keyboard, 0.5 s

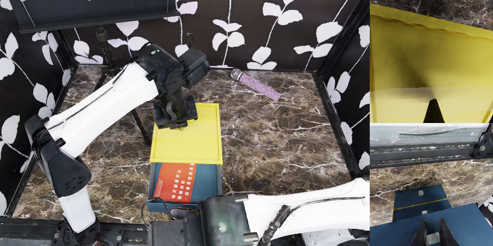R 2 594 139, -23 90 37, -97 -24 -1, 18. L -8 539 372, 15 98 13, 98 -16 13, 0. Camera 777, 0 82 58, 100 -1 0

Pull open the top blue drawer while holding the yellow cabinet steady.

R> a3 r1 s61 j3 x7 L> a1 r2 s3 i1 l2
